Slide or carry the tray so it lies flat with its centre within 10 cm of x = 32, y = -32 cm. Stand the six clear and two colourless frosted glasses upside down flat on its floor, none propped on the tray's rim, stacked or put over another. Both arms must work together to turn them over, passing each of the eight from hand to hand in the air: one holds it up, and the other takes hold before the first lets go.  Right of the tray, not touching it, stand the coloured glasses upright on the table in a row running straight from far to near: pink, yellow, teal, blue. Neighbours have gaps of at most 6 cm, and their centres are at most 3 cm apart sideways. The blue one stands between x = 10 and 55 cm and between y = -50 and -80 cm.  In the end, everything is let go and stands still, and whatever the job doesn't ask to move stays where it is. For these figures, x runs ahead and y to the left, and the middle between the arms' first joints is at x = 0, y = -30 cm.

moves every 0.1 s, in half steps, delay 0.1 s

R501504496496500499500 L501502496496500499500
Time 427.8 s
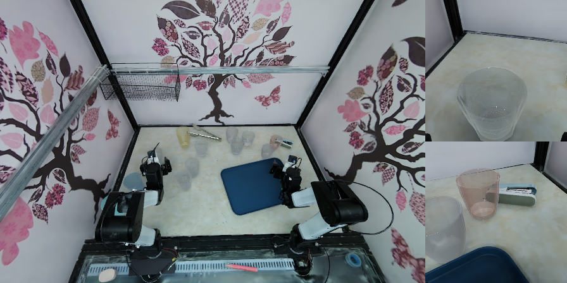C551 R593702377523527593597503475091 L423695376472530591596504528090

R500510492490500500500 L499504494494500501500
R499504485488500499500 L500498490492500500500
R497492483487500501500 L502486490492500500500
R490480479486498507500 L507474487492502500500
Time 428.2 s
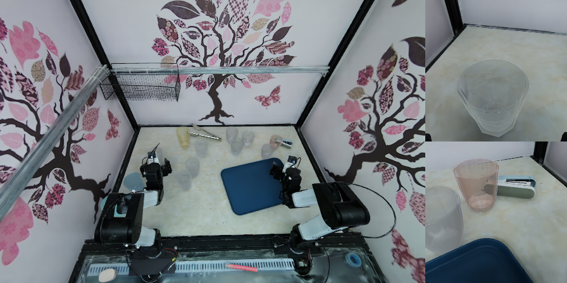C551 R593703375523532592597502475091 L423697374472534590596505528090

R483480476483496513500 L509468488488504499500
R462462477482488527500 L518460494484510499500
R446448476481482539500 L525460497478514497500
R428436474483474552500 L534468503468520497500
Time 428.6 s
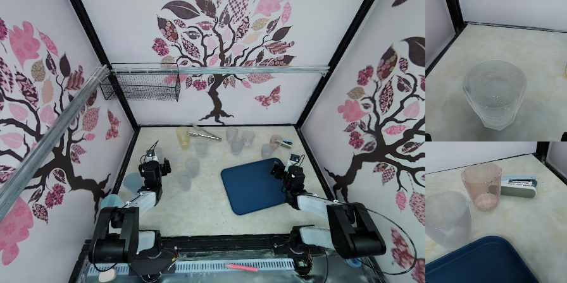C551 R590694372517536592597510478091 L424690373474539588596506526090

R415436469481470561500 L540482506458524497500
R407444468476466566500 L543492507449528497460
R403444467475464570500 L544498503444532496460
R401442466476462573500 L547506490439534497464
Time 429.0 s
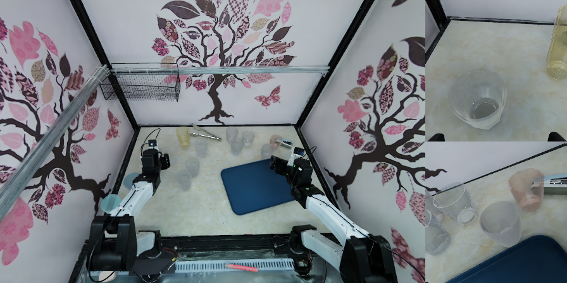C551 R578681369491541591592538492091 L429683376485554583599507514051

R401440464478462573500 L549510474435534496484
R403440465480462573500 L548508449437534497492
R405438467482462574500 L546504430438534495500
R407438468486462573500 L546498410440532495500
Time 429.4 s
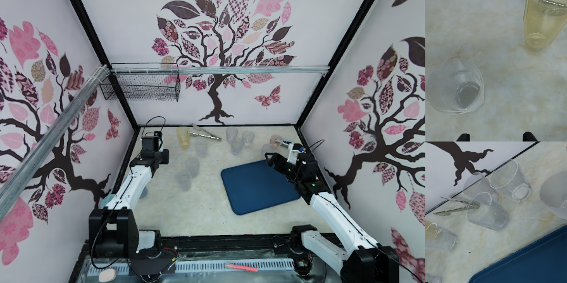C551 R564673365462542583574567501091 L435681374497574567600507497036

R408434470488462573500 L546494399442532494500
R410432472492460574500 L545490393448530495500
R410430472497460573500 L542490392452528496500
R412446471495460571500 L537492404460526496500
